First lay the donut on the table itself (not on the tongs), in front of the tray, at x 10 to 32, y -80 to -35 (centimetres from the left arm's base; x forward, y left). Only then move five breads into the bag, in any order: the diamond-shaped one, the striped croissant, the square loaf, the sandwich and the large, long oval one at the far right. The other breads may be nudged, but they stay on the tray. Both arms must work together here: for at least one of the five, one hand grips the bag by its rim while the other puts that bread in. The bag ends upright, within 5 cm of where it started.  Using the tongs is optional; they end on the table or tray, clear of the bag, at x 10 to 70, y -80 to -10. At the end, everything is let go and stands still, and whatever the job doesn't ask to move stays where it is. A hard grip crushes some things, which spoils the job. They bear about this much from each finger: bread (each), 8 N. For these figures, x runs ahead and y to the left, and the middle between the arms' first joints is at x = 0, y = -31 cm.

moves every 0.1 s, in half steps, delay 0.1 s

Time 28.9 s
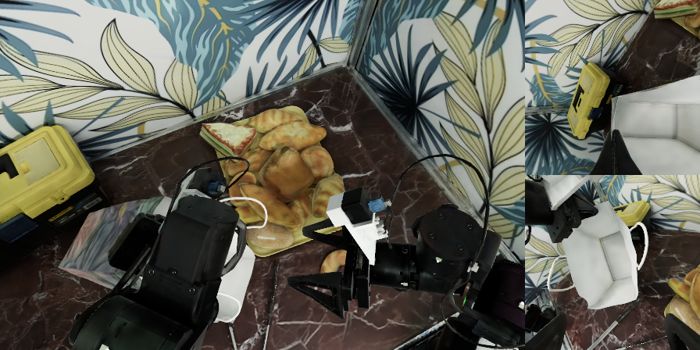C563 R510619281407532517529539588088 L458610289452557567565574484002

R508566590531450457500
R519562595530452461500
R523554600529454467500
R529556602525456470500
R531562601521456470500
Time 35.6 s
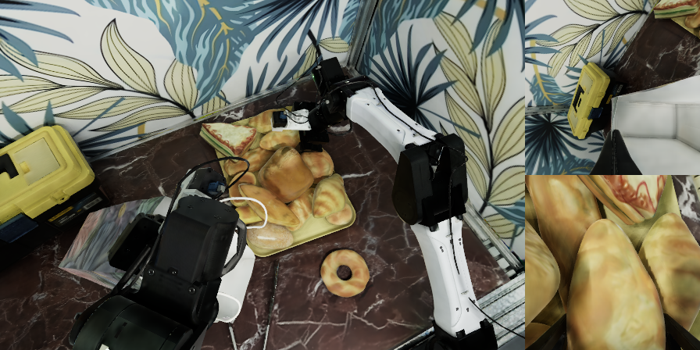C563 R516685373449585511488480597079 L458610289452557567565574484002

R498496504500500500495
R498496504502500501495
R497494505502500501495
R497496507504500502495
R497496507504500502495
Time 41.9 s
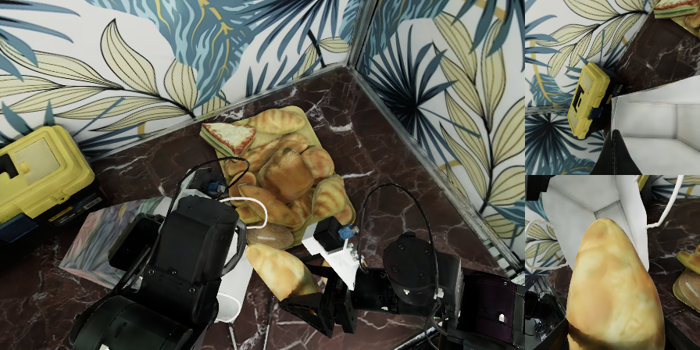C563 R508630271411544514535544583071 L458610289452557567565574484002

R492434521512508521500
R493434519513508519500
R494444517511508519500
R497460512509506513500
R499478506505502509500
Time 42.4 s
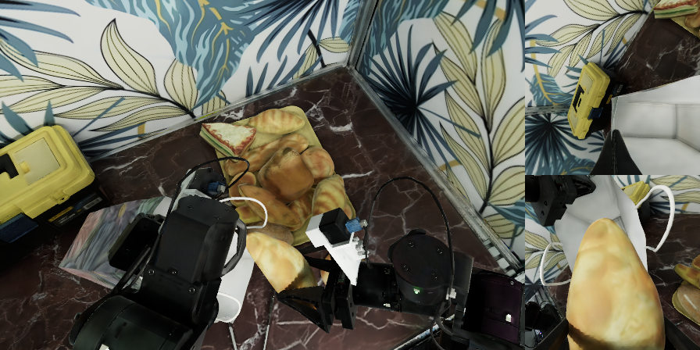C563 R506623273409537518534543583071 L458610289452557567565574484002

R499490502
hold
hold
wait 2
R480498504500500504500
R459492511499500511500
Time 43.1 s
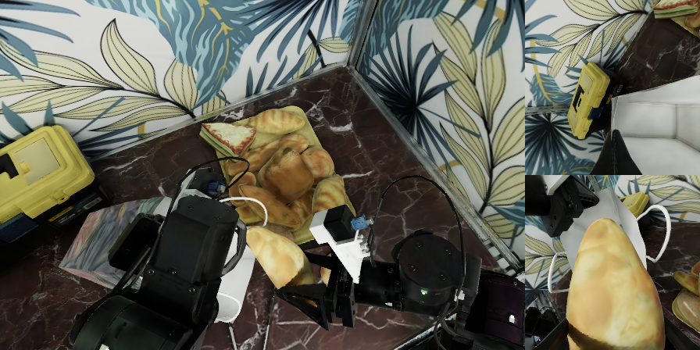C563 R506621274408534520534543584071 L458610289452557567565574484002

R433506519497502510500
R416520522496502509500
R413530516497500505500
R416528513500500504500
R429524508499500502500
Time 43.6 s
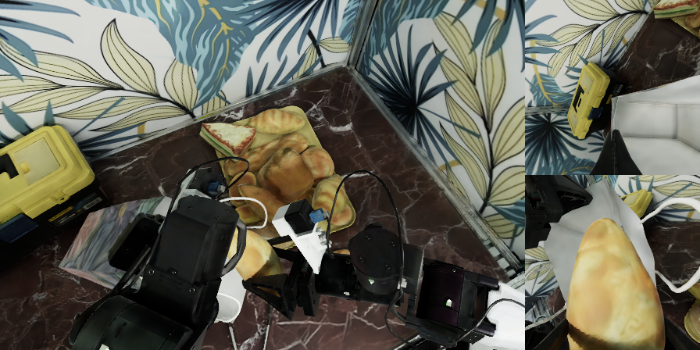C563 R493627277408534519533545583071 L458610289452557567565574484002

R439524506499500497500
R463514504
R479508501
R494504499
R496504498
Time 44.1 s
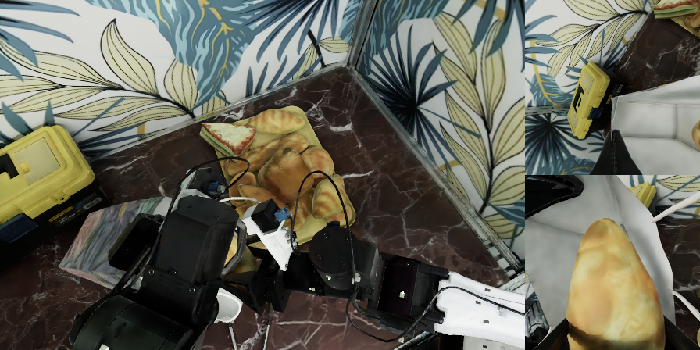C563 R485631279408535518534545582071 L458610289452557567565574484002

R497506496
R497506496
R497506496
R496506498
R498506499
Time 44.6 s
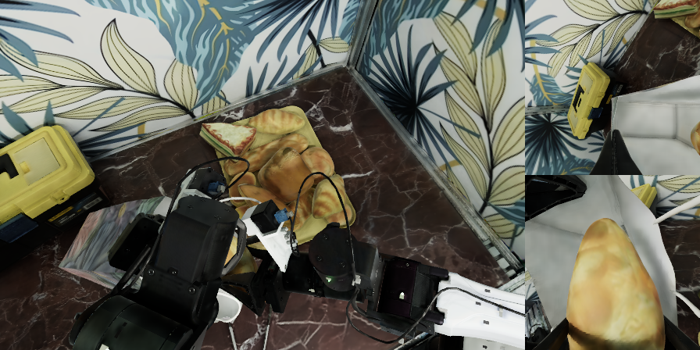C563 R484630279408535519534545583071 L458610289452557567565574484002

R498506499
hold
hold
hold
R500500500500500500514
R500500500500500500510
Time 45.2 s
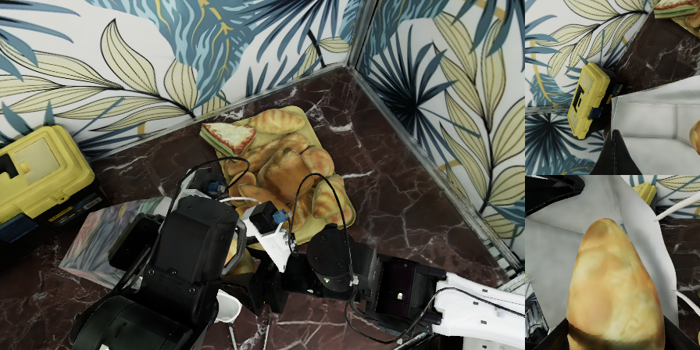C563 R484631278408535519534545582073 L458610289452557567565574484002

R500500500500500500505
hold
hold
hold
hold
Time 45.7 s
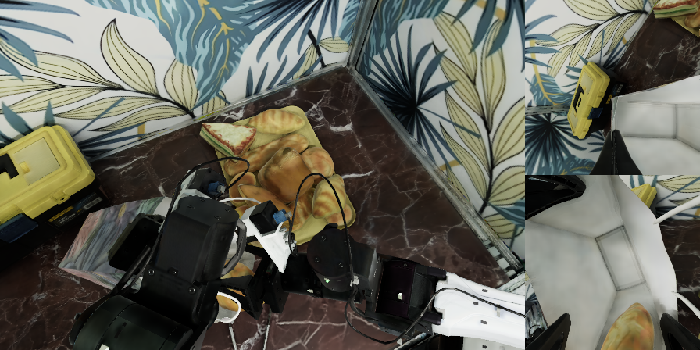C563 R484631279408535519534545582081 L458610289452557567565574484002

R528508493498498495500
R553514486494496488500
R603510480491500482500
R644512478489504477500
R654528516484530468505
R645548549479554461505
R616578578473570454500
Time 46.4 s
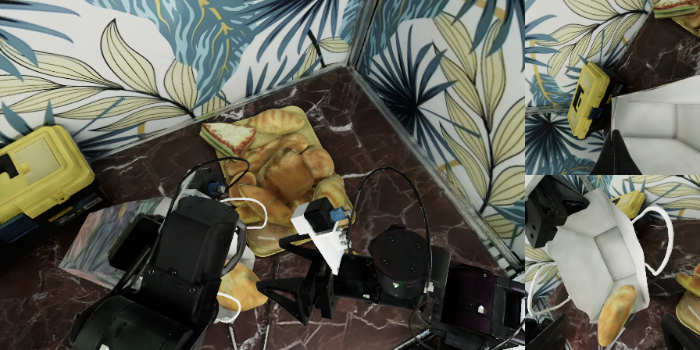C563 R503623278410537524541546579084 L458610289452557567565574484002

R602582593472578451500
R592574595475580455500 L500504500496500494499
R588566595476580457500 L502506496494502488499
R583566591477580460500 L501504498493502483499
R581566590478580463500 L499498502493502477499
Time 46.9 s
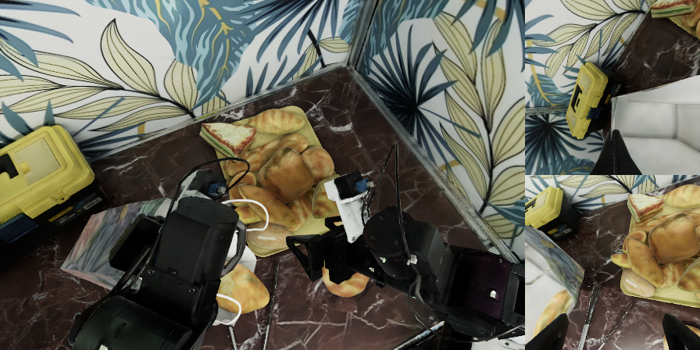C563 R518634294440562551580540545086 L458611289453559566566573482002

R580570587480578464500 L491492505496498480499
R578572586481576465500 L489494508499496484499
R578580584482572467500 L495504506498498490499
R575584580484566468500 L500510504496500494499
R561592580488554474500 L502510505
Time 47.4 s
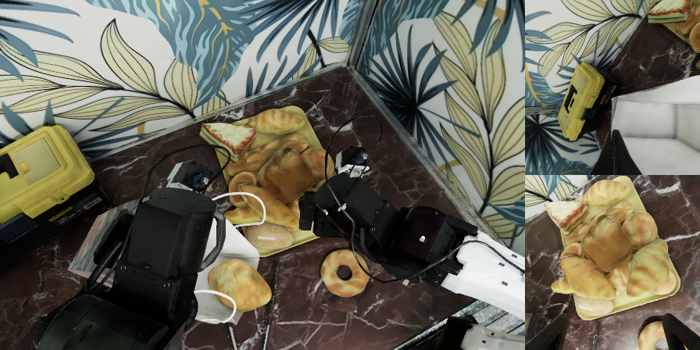C563 R527648312481578560597524499086 L456608289458562566572567483002

R546596580493542481500 L500508504
R540592555495526487500 L500508504
R537584533495516487500 L500508504
R535558510496508489500 L500506504
R529538500496504489500
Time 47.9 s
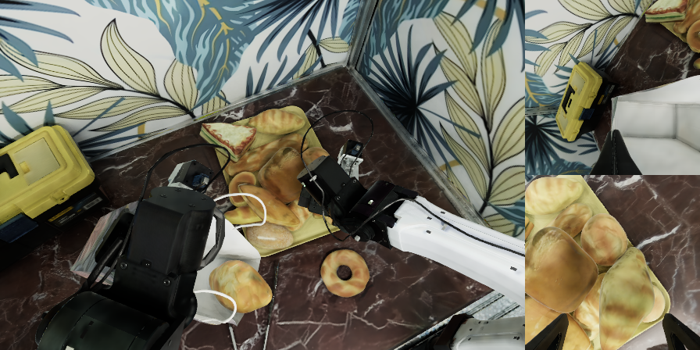C563 R533664324501582557596514478086 L457609289459564565573566482002

R526522497497504492500
R525518494496502489500 L500496500
R528520491494502488500
R528520491494502488500
R527518491494502488500
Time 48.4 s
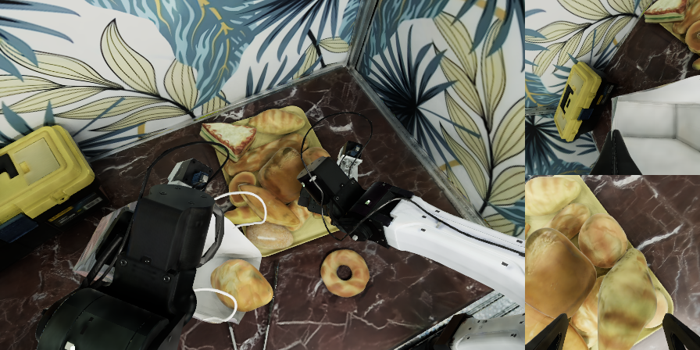C563 R533666325501582558596515477086 L457609290459564565574565482002

R521514492495502491500
R513508495496500494500
R507506495
R504502497
hold
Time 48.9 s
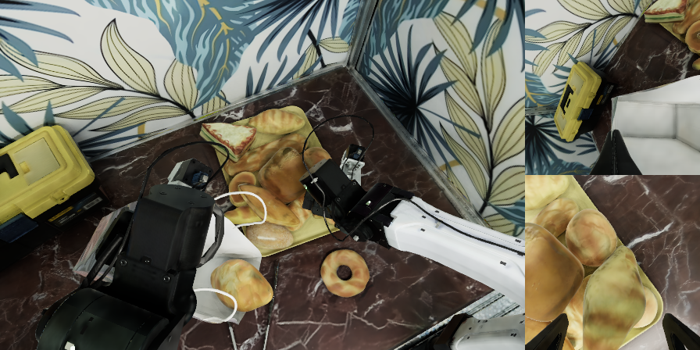C563 R536668324505583556597510476086 L457609290459564565574565482002

hold
hold
hold
R491510514509506504500 L501502498498500495499
R483522525516512508500 L504506497496502489499
R484542528514514507500 L504508497493502481499
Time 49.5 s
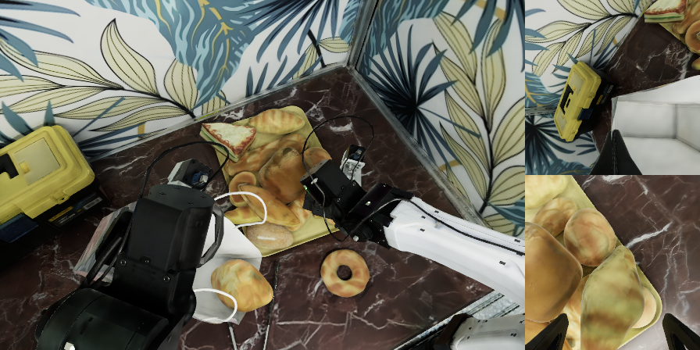C563 R536669324506582556597510476086 L457609290460564565574565482002

R486550529512512508500 L504512497492502479499
R491548523506508505500 L500510500493502477499
R499544517503506504500 L499510502493502477499
R498524514503504504500 L496508503495500482499
R497510510505504504500 L496506505497500488499
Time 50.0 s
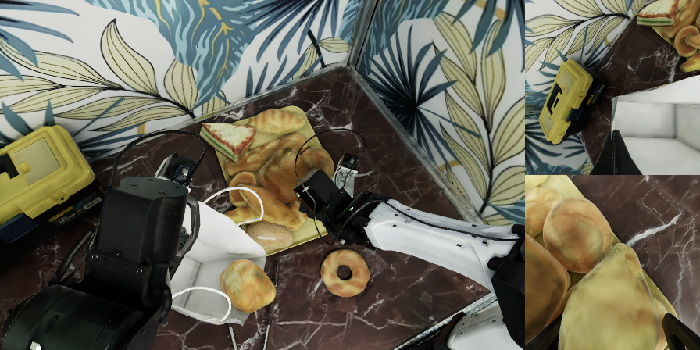C563 R537680327510581557596508472086 L455609290467570563581555481002

R494498508505502504500 L499506502497500492499
R493496505505502504500 L502506501
R495498506 L504506500
R496498505 L504504500
R496498505 L504504500
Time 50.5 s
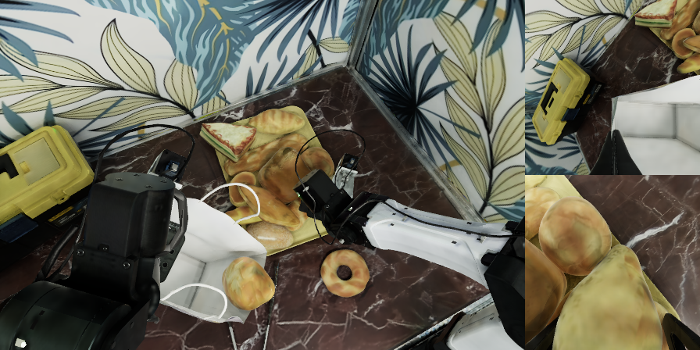C563 R536681327509581558595509472086 L454609290470572563583552481002

L504504502
L504504502
hold
hold
hold
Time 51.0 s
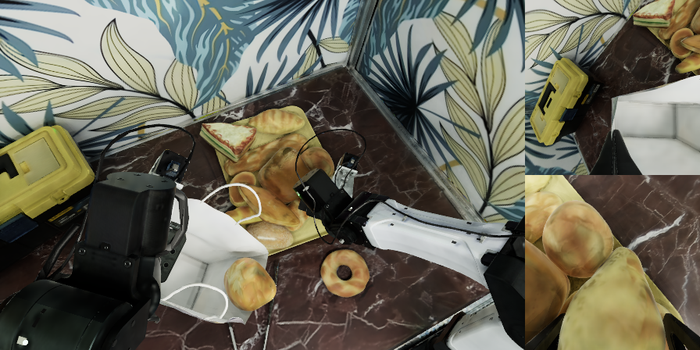C563 R536680328509580559595511471086 L455610290470572562584551481002

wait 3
R500500500500500500495
R500500500500500500495
R500500500500500500495
R500500500500500500495
R500500500500500500495
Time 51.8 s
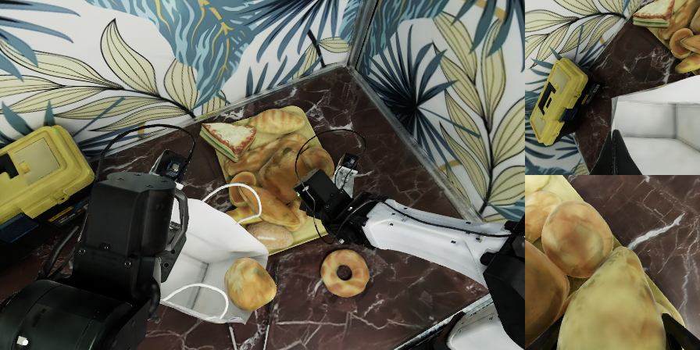C563 R536680328509580559595511471079 L455610290471573562584551481002

R500500500500500500495
R500500500500500500495
R500500500500500500495
R500500500500500500495
R500500500500500500495
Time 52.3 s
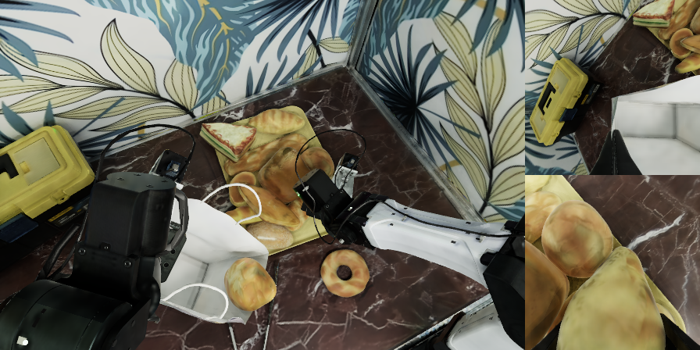C563 R536680328509580559595511471072 L455610290471573562584551481002

R500500500500500500495
R500500500500500500495
R500500500500500500495
R500500500500500500495
R500500500500500500509
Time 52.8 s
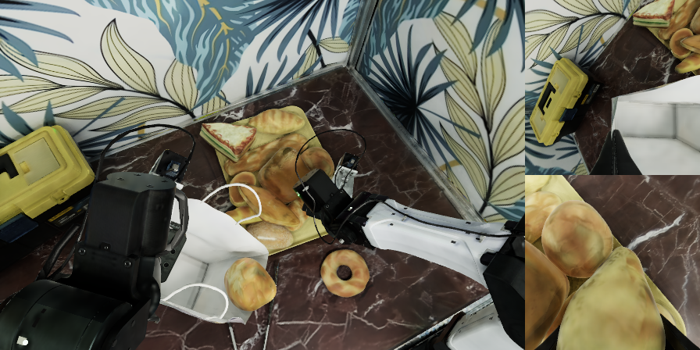C563 R536680328509580559595511471068 L455610290471573562584551481002

hold
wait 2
R509484491495500496500 L499502502499502497499
R518470482491500491500 L499504502498504495499
R511434485494498495500 L494506504498504490499
R502400492498494499500 L486506507497506488499
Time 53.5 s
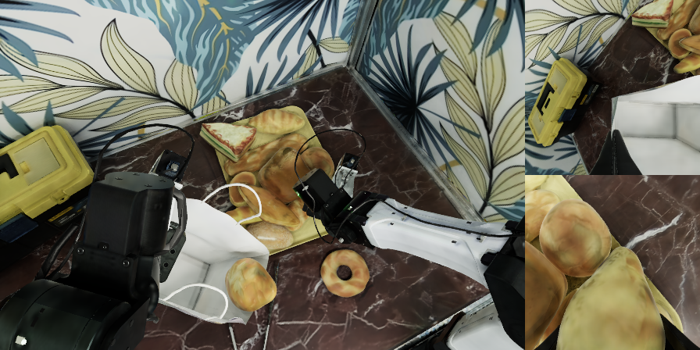C563 R537680327511581557595508470069 L455610290472573562585549480002

R485384480503478508500 L480508508495508482499
R470382466507464514500 L476510508496508480499
R465400439505450513500 L475512510495508478499
R458416420505440513500 L474510512496510476499
R464434409501438512500 L472512513496510476499
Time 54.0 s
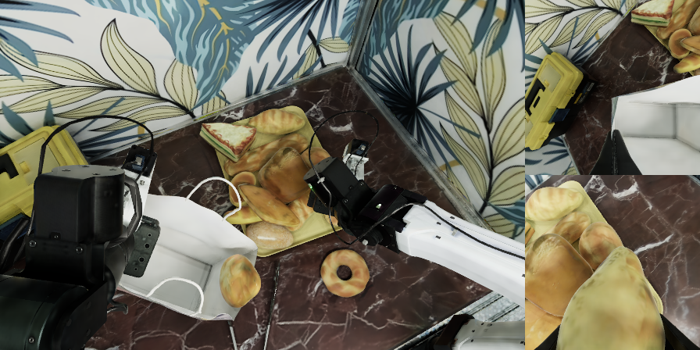C563 R534660323498579562598515484069 L448613291479577560590540480002

R469442408499438511500 L470512512498510477499
R468440409501438512500 L472506513500508478499
R466438408503438512500 L472504511501508480499
R466438408505440513500 L474504512501506483499
R466436413506442516500 L477504511501506485499
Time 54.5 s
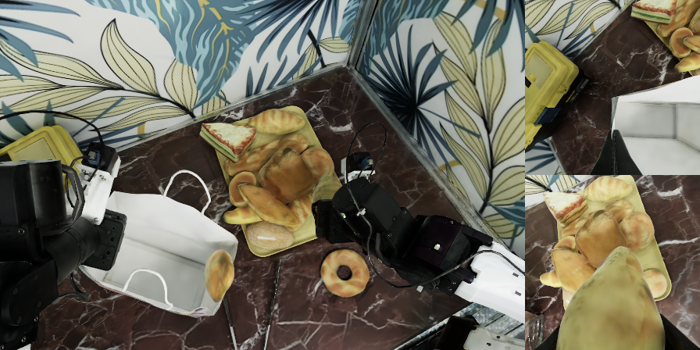C563 R530647308472575560596523517069 L438617293488582556594527480002

R472444429505454513500 L485498508503506490499
R478452445505464513500 L489494508503504493499
R482468463503474508500 L498492504504506495499
R485476475503482508500 L503490504504506497499
R486478482501486507500 L505490504504506497499
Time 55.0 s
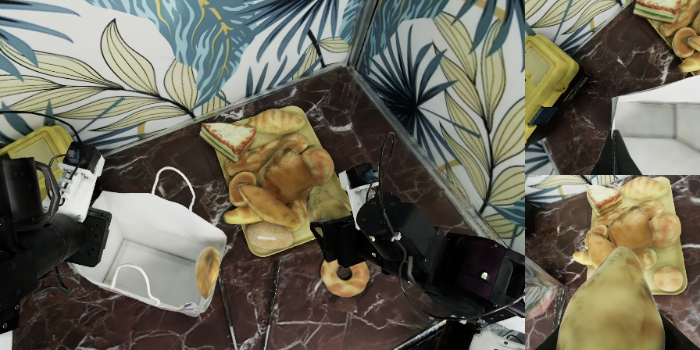C563 R527640299457572555589527536069 L434619294492583556596522481002

R487478485503488508500 L505490503504506497499
R487478485503488508500 L504490502503506499499
R487478485503488508500 L504490502
R488480488503490508500 L504490502
R492484494502494505500 L502492501
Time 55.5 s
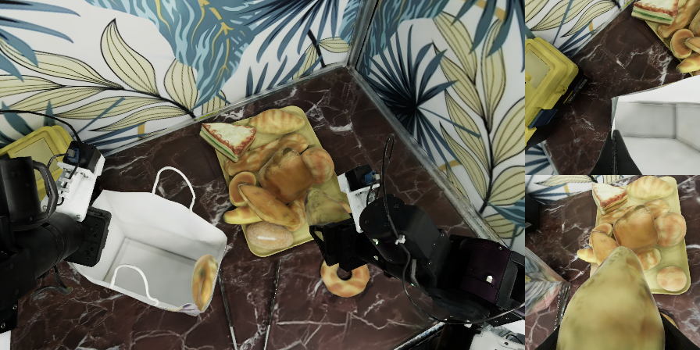C563 R526639298454571553588528539069 L434618294493582556595522480002

R494490499
R495492502
R496492503
R496492503 L501504498
R496492503
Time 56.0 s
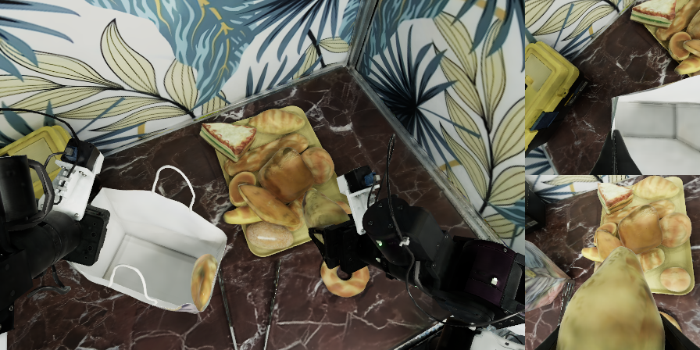C563 R526638297452570552586529541069 L434617295494582557595522479002

R496494503
hold
hold
hold
hold
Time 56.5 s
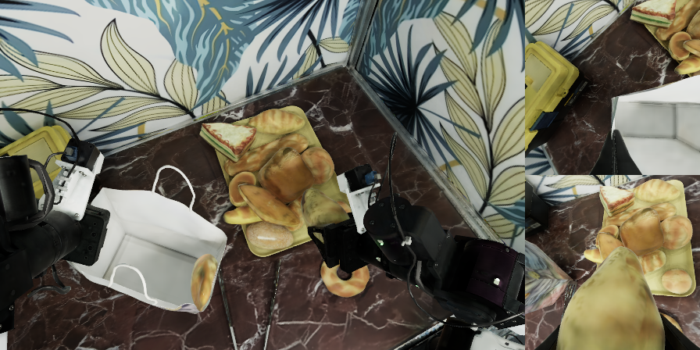C563 R525637297451570552586530541069 L434617295494582557595522479002

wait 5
R507508519500514500500 L499498497500498504499
R514516536500526500500 L500496496501496507499
R523538562497544496500 L505488494501494516499
R534556583495558493500 L509480491503492521499
R540572592493566488500 L521470488507492528499
R545580590491566487500 L525462485509490531499
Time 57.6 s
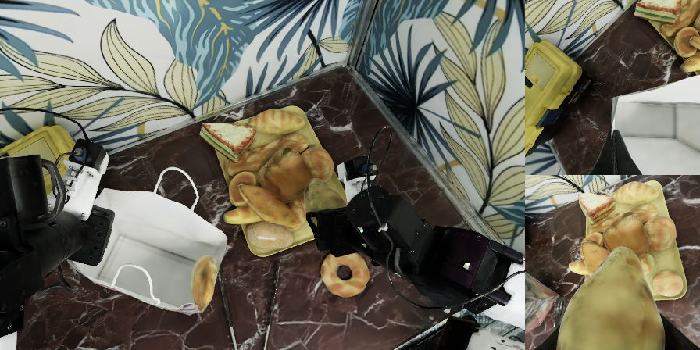C563 R527643305464572559593527524069 L436617295488582557594528479002

R547576587491566487500 L529456481512490535499
R547568587493566488500 L527452480513488537499
R539564585493560486500 L525454481514488540499
R536566582493554486500 L522456482516488541499
R524574567499540493500 L520462481515488538499
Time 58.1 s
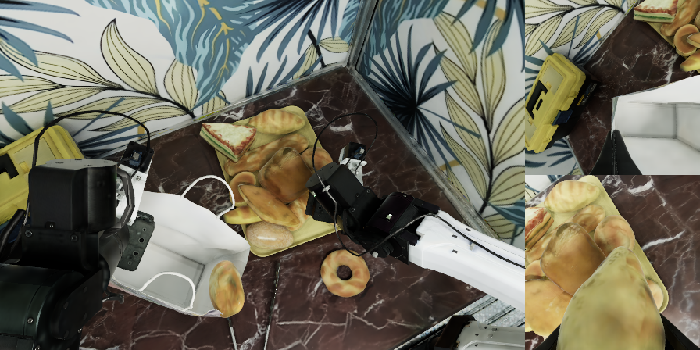C563 R532659322495579561598516486069 L447613293476577560587544478002

R513578553504528500500 L518464482516488536499
R511576528504516500500 L514470485514490531499
R518580509502510496500 L511476485513492528499
R529576494495508491500 L503480488511492523499
R536570486493506488500 L498484490509492518499
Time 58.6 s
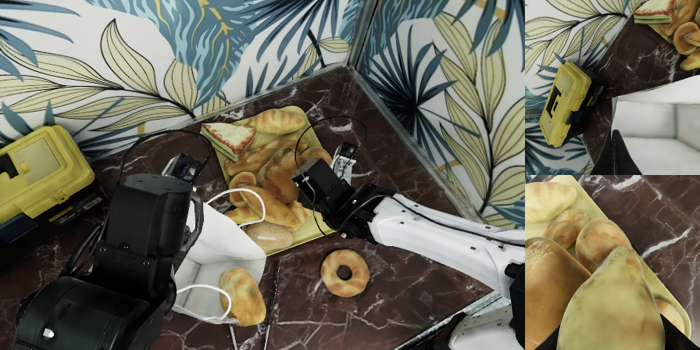C563 R532672330504579561595516474069 L457611291467570563578558478002

R532554484492504489500 L490484493507492512499
R531548482490504489500 L485484495508490511499
R529542481489502490500 L483484494507492508499
R529538481489504490500 L487486496507492508499
R529538481487504489500 L489486495506494505499
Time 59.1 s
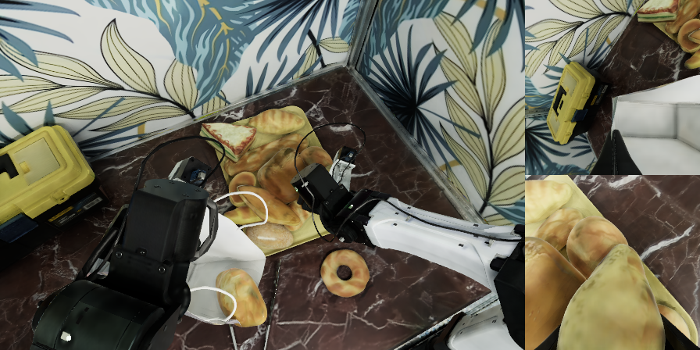C563 R532675330505578563595516473069 L457611290463568563576561479002

R529538481487502489500 L489486495506494505499
R527534482487502489500 L491486496507496503499
R521526484491502491500 L495486497505496503499
R509512491495500497500 L497486496506498501499
L500488500
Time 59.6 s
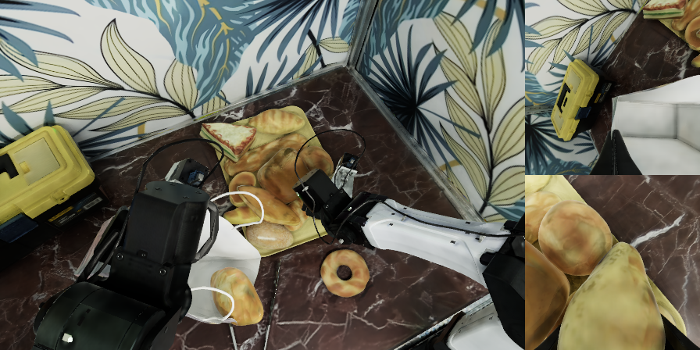C563 R536681328509580559595510471069 L455611290459566563574564481002

R498494499 L503490499
R497494501 L503494499
R497494501
R497494501
R499494502 L502504501
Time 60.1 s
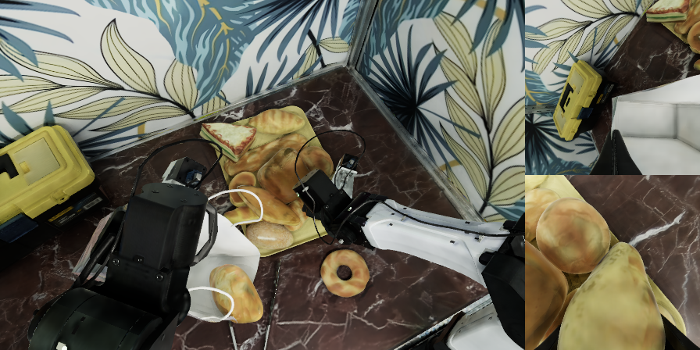C563 R536681328509581558595510471069 L455609290459564565575564483002

R499494502 L502504501
R499492502
R499492502
R499494502
R499496502
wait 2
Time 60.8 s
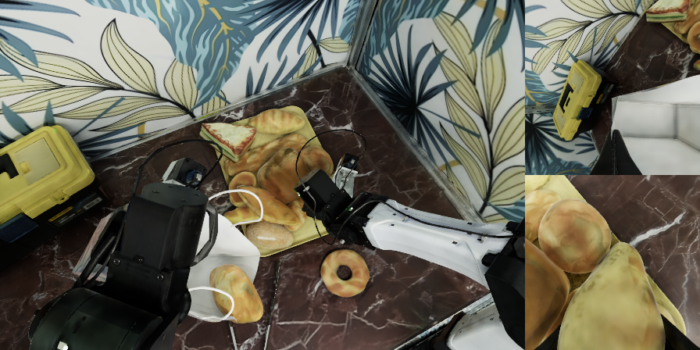C563 R536680328508581558595511471069 L455609290459564565575564483002

R499498502501500498518
R499498502501500498518
R499498502501500498510
hold
hold
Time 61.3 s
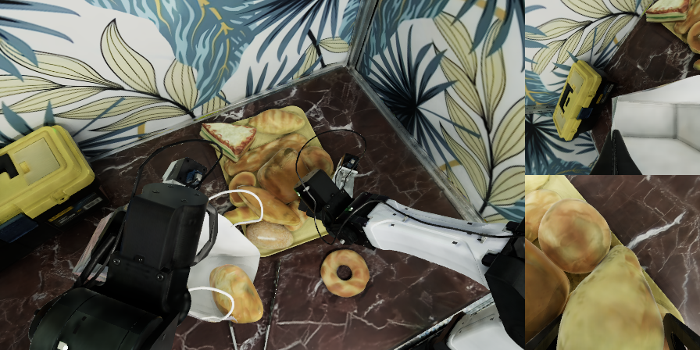C563 R536681328509581558595511471086 L455609290459564565575564483002

hold
R510482485496502494500
R519466469492504489500
R506426459496498494500
R487392454504492500500
R466380437512468503495
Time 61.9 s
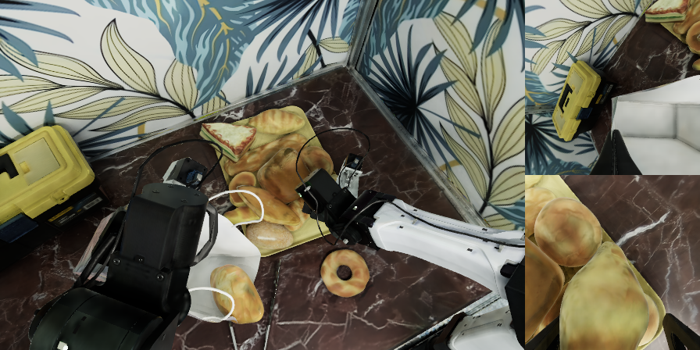C563 R537675324510582556595508471086 L456609290460565565575564483002

R457386424515450501495
R455400414516436499495
R455414410517432497495
R454432407518426495495
R448440404517422497495
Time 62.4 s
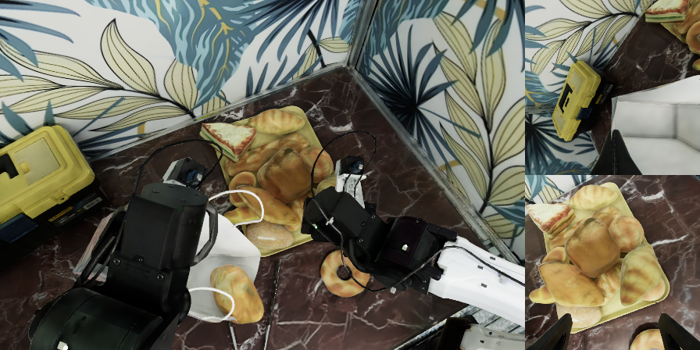C563 R528649309484573566598518505078 L456609290460565565575564483002

R446448403518420500495
R445448403520418501495
R445450401519418502495
R444448400520420505495
R446450399519422507495
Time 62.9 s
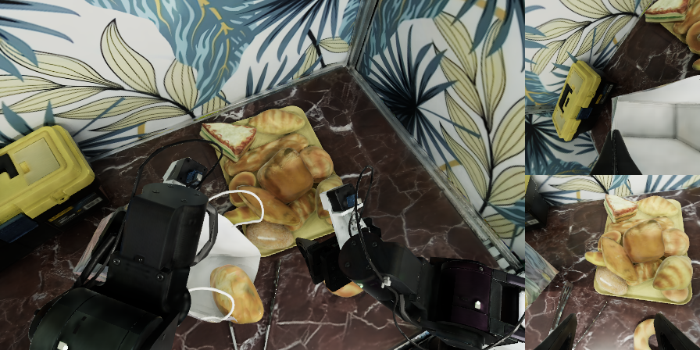C563 R520636291451564560584516551069 L456609290460565565575564483002

R447452397521422508495
R450454396521424508495
R452454393521424508495
R453452395518428509495
R455446399516432512495
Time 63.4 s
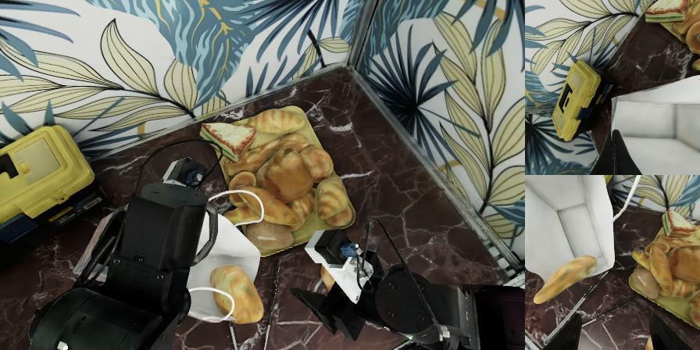C563 R513627273427556539553511584060 L456609290460565565575564483002

R461444419513446515495
R466444437509460518495
R475454459506474516495
R480462473503484512495
R483468481501488512495
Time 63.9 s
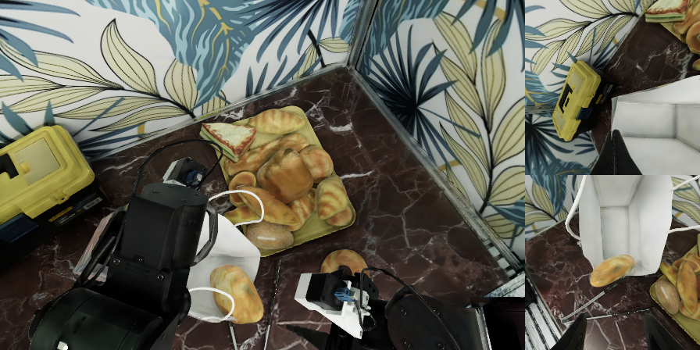C563 R509624262419553523531506595051 L456609290460565565575564483002

R484468483501490512495
R485472486499490511495
R485474486499490511495
R485476489499492511495
R488484492499494506495
